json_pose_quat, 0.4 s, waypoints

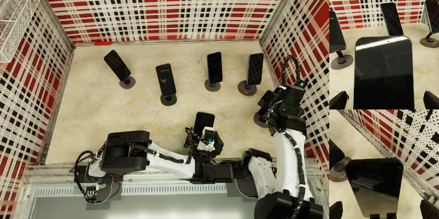R 222 -435 167, 59 -52 -61, -66 -75 0, 94. L 127 -126 118, 96 -18 -20, -19 -98 -4, 94. Camera -143 24 829, 47 0 -88, -2 -100 -2
{"right": {"position": [0.222, -0.435, 0.167], "rotation": [0.155, 0.841, -0.315, 0.411], "gripper": 0.094}, "left": {"position": [0.127, -0.126, 0.118], "rotation": [0.043, 0.768, -0.087, 0.633], "gripper": 0.094}}

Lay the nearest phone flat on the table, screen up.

{"right": {"position": [0.223, -0.435, 0.167]}, "left": {"position": [0.148, -0.130, 0.123], "rotation": [0.063, 0.783, -0.091, 0.612]}}
